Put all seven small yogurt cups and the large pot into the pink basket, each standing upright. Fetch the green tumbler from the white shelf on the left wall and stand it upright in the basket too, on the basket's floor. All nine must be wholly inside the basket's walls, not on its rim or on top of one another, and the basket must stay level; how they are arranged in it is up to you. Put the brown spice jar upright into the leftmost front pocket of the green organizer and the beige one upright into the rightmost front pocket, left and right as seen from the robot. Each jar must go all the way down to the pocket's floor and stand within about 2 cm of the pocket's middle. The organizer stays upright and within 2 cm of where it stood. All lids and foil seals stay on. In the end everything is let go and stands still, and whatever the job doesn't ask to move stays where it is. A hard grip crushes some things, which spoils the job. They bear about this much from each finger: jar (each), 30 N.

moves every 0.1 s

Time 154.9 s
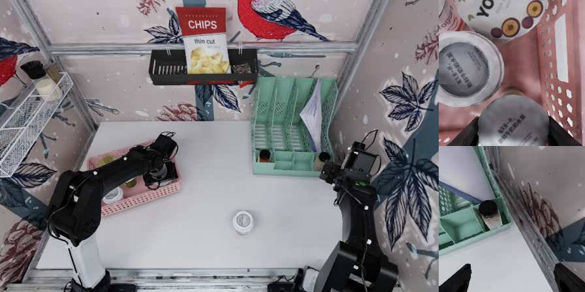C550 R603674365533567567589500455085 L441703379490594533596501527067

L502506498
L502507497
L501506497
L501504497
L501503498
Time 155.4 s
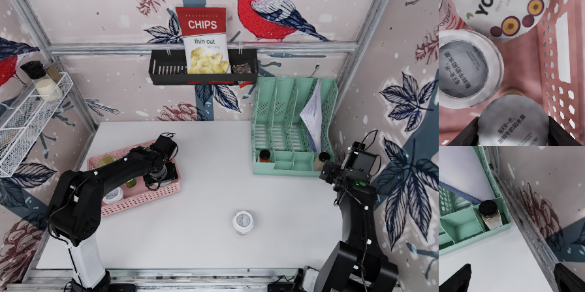C550 R603674365533567567589500455085 L441704379490594533596501527067

L501503498
L501503498
L500503498499500500514
L500503498499500500511
L500502498499500500506
hold
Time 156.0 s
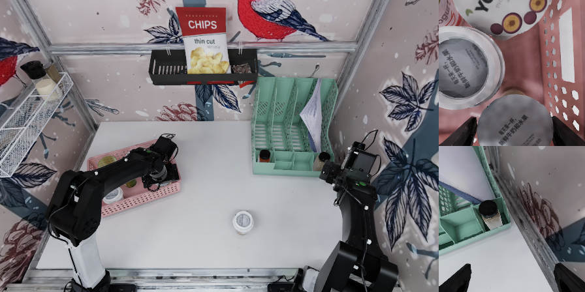C550 R603674365533567567589500455085 L441705378490594533596501527078

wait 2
L501489499
L500479500
L501464500
L502452500
L512457492500506499508
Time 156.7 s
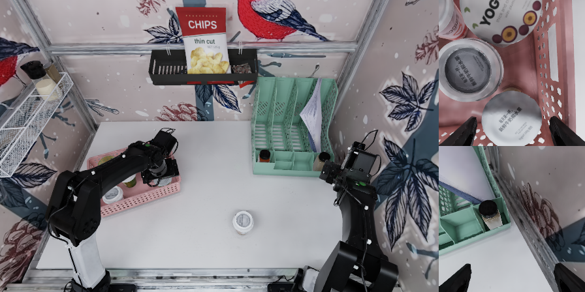C550 R603674365533567567589500455085 L442698380490594532596501526079

L521466482500512500508
L539475469500522500505
L552478463501530499500
L562481458502536499500
L564483455501538499500
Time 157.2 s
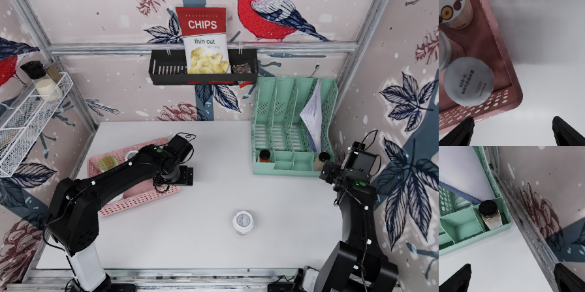C550 R603674365533567567589500455085 L460693368500595532600502495084

L566484456502540499500
L567484457502540498500
L568482458502540497500
L570480460503540497500
L572481461503541497500
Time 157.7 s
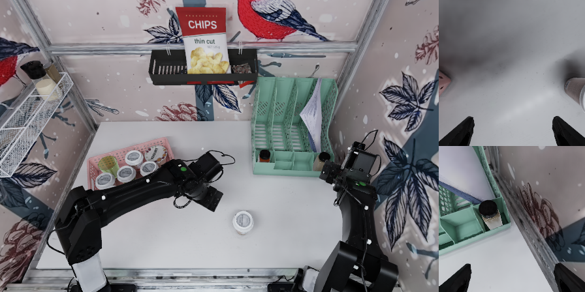C550 R603674365533567567589500455085 L488689350518594528584500446084

L571488459501541499500
L563493460500538500500
L556494463500535500500
L541493471500528500500
L532492478500522500500
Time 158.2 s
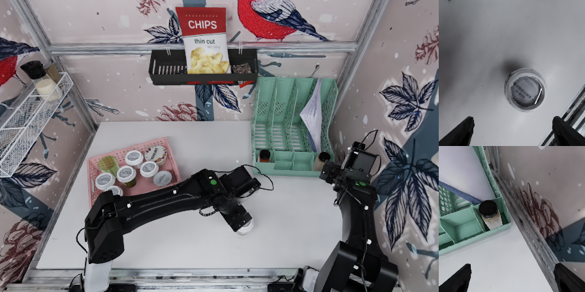C550 R603674365533567567589500455085 L512688336528594518553500415084

L517493487500514500500
L508494492500509500500
L502495495500505500500
L502494497500503499500
L503494497
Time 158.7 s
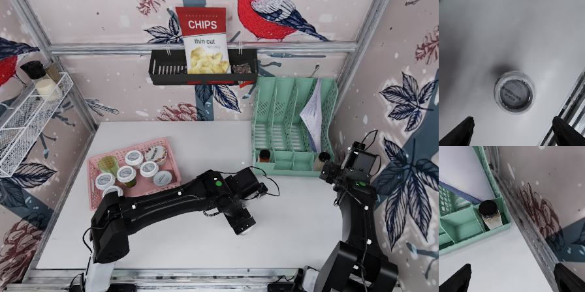C550 R603674365533567567589500455085 L515688334529594516546501411084

L503494497
L503494498
L503494499
L502495499
L501497499
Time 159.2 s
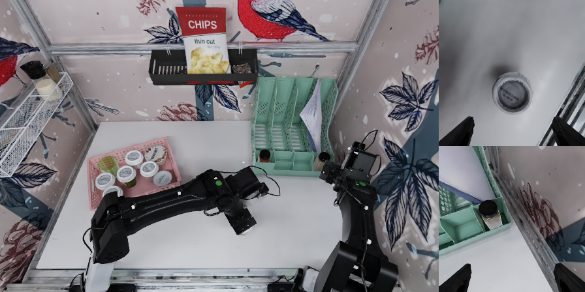C550 R603674365533567567589500455085 L516687334530594515545500410084

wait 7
L502510502
L505521504
L508531505
L509538506
L509540506
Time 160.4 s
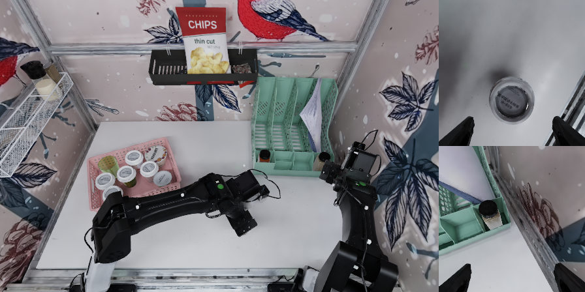C550 R603674365533567567589500455085 L517692334531594516544500410084

L507540505
L506537504
L506534504
L505527504
L503521503
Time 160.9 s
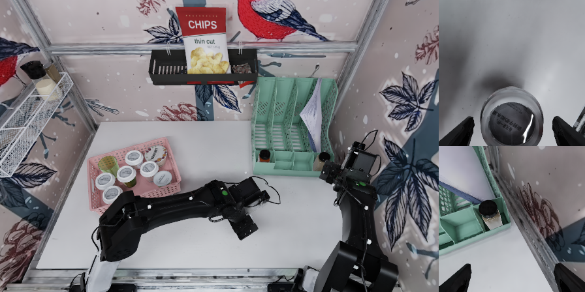C550 R603674365533567567589500455085 L519700335531594516544500410084

L501516502
L500514502
L498513501
L498510501
L498504500
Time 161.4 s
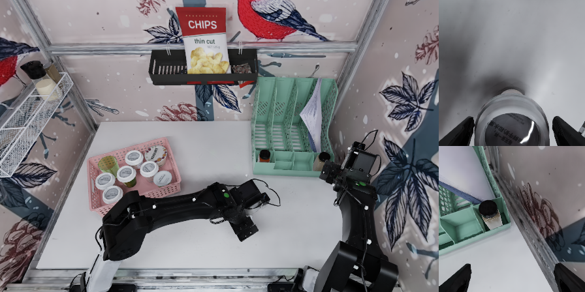C550 R603674365533567567589500455085 L519704335530594515544500410084

L500500500
hold
hold
L499499501500500500495
L499499500500500500495
L500499500500500500494
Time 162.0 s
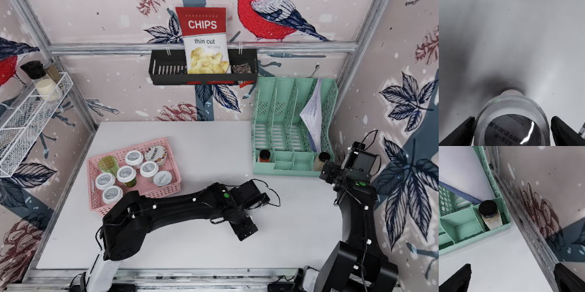C550 R603674365533567567589500455085 L519705335530594515544500410081

L500499500500500500494
L500499500500500500494
L500499500500500500494
L500499500500500500494
L500499500500500500494
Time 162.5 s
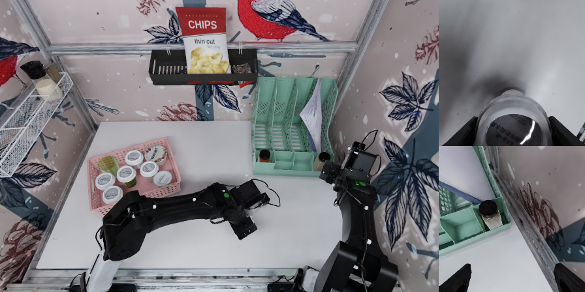C550 R603674365533567567589500455085 L519705335530594515544500410073

L500499500500500500495
L500499500500500500495
L500499500500500500507
hold
hold
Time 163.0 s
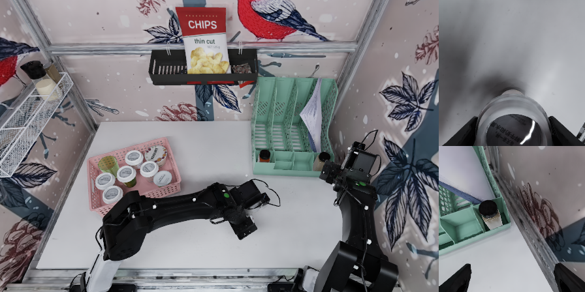C550 R603674365533567567589500455085 L519705335530594515544500410073

hold
L500489500
L500479500
L497458501
L496438503
L483427507501497498500
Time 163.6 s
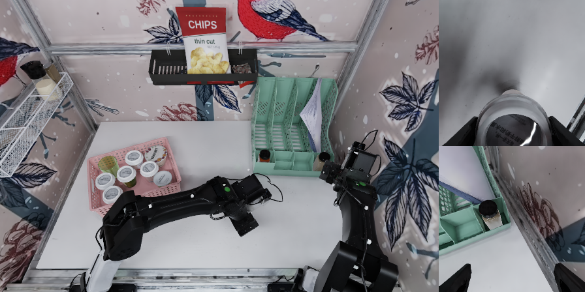C550 R603674365533567567589500455085 L519696335529595514544500410073

L468422511501494499500
L444432517501481499500
L429441522501469499500
L418460524501462499500
L415477526501460500500
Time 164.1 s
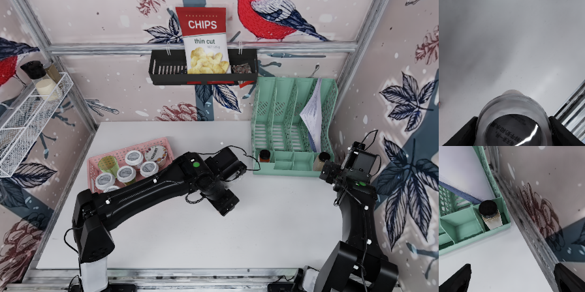C550 R603674365533567567589500455085 L498676343524595521568499426073

L415490528501460500500
L418492530502461500500
L420490531504462499500
L420487531505462498500
L420488530506462499500
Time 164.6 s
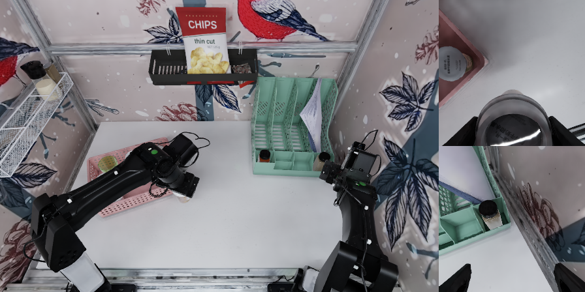C550 R603674365533567567589500455085 L464676355509596527595500468073

L420489529506463499500
L420490528505463500500
L419491527505464500500
L425491525505467501500
L431491521504470501500
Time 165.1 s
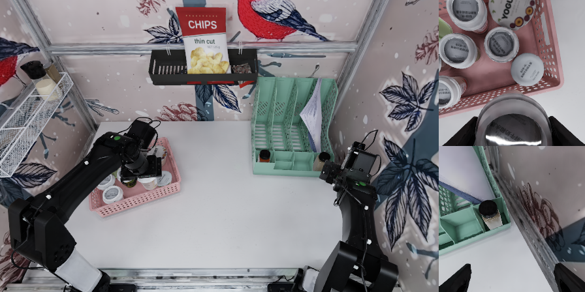C550 R603674365533567567589500455085 L435676366496595530599500512073

L447496515504476501500
L460501513504481501500
L478500509504489502500
L489500507503494502500
L495500504503497502500
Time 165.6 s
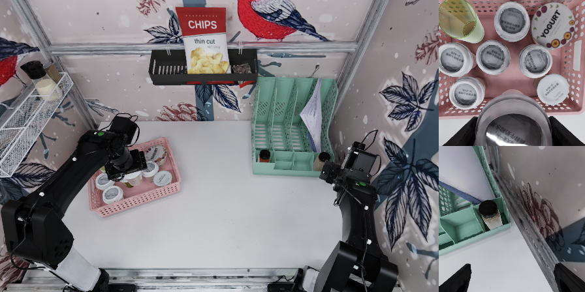C550 R603674365533567567589500455085 L420676369490595530594500534073

L496500504502498502500
L496500504502498502500
L496500503502498502500
L497500503502498502500
L498500502
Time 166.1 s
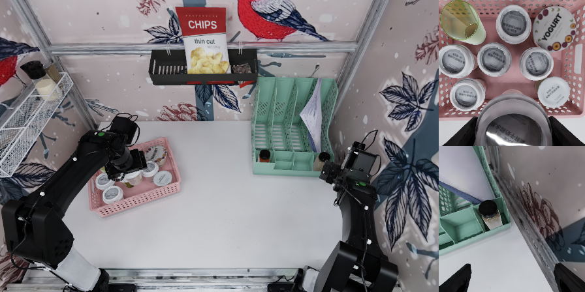C550 R603674365533567567589500455085 L420676370488594531594500535073

L498500501
hold
hold
hold
hold
L501511500
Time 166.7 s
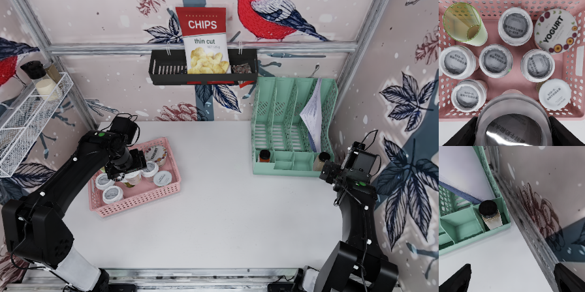C550 R603674365533567567589500455085 L419677370487594531593501536073

L501521500
L501539500
L502548502
L503547506503500499500
L504541510505500499500
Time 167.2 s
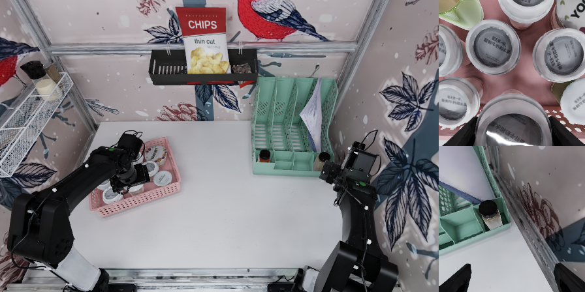C550 R603674365533567567589500455085 L418693367486596526593504536073

L505529513506500499500
L505520513506500499500
L505514511505500499500
L505513508504500499500
L504509505
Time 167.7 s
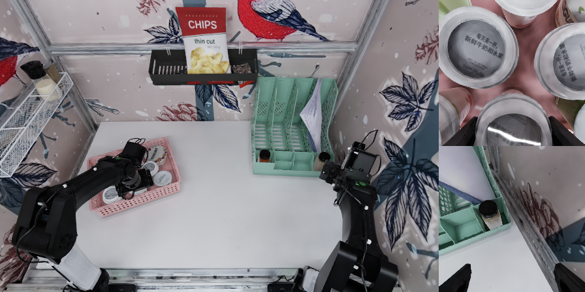C550 R603674365533567567589500455085 L419704369487594530593502537073

L503506503
L503502503
L502502501
L502502500
L502502499
L502502499
L502502499
L501502499
L501502499
L501502499
L501502499
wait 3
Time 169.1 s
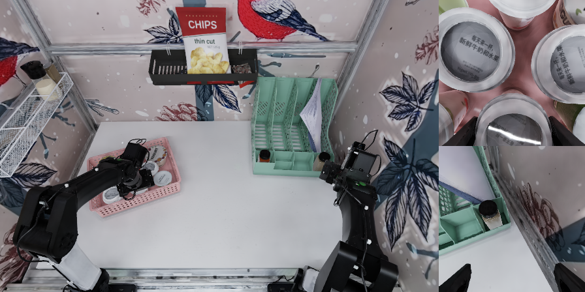C550 R603674365533567567589500455085 L420704370487594532593501537073

hold
hold
L500501499499500499514
L500501499499500499507
hold
L500497500
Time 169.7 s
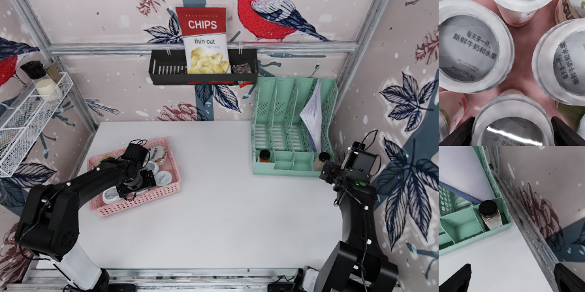C550 R603674365533567567589500455085 L420705370487594530593501537080

L499496500
L499496500
L499496500
L499485500
L499475500
L500452499502500500506
L501432500503500500506
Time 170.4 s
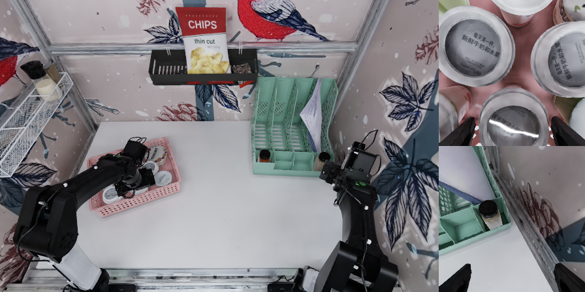C550 R603674365533567567589500455085 L420699369487595529593501537083

L503423492
L505426481
L504445474
L501460474496500502500
L498478481496499502500
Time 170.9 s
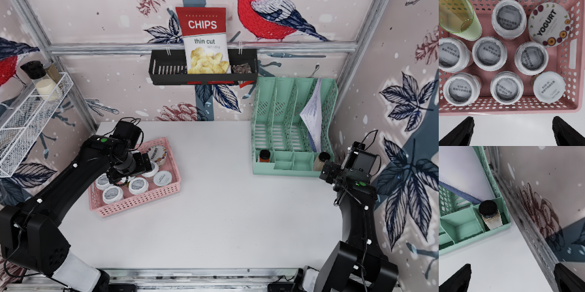C550 R603674365533567567589500455085 L423676367489594533593498536084

L496487487497499502500
L497491493
L498490497
L498490500
L499489501503500501500
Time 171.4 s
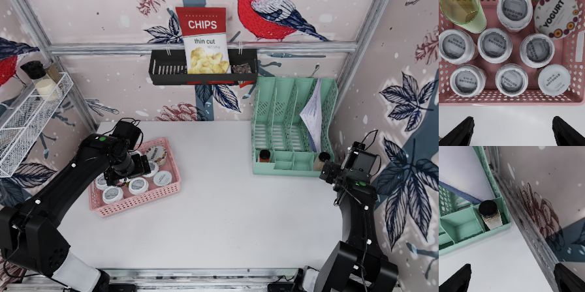C550 R603674365533567567589500455085 L423675364488595529593501536084

L499491501503500501500
L499493501
L499496501
L499498501
hold
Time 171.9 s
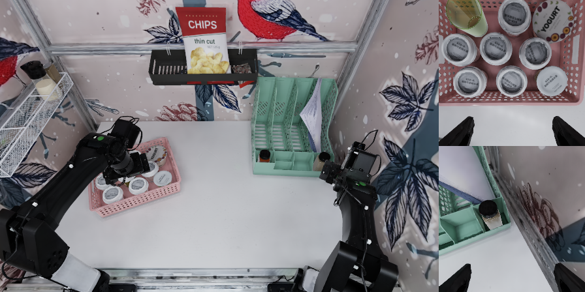C550 R603674365533567567589500455085 L422673364487594531593501536084

hold
hold
hold
hold
hold
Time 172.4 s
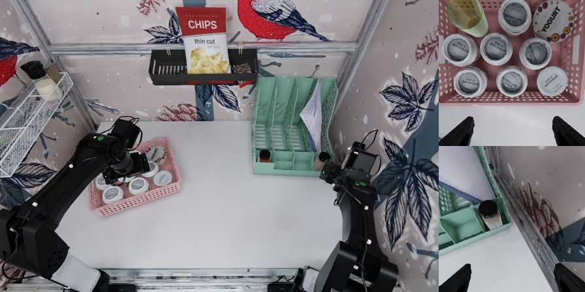C550 R603674365533567567589500455085 L422673364487594531593501536084

hold
hold
hold
hold
hold
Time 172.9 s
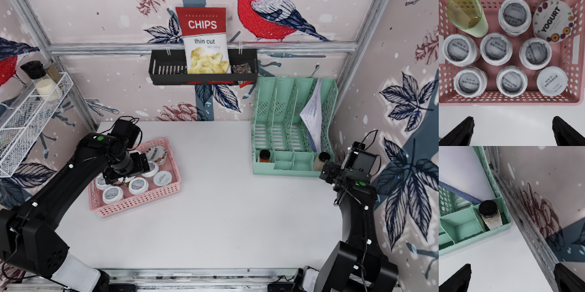C550 R603674365533567567589500455085 L422673364487594531593501536084

hold
hold
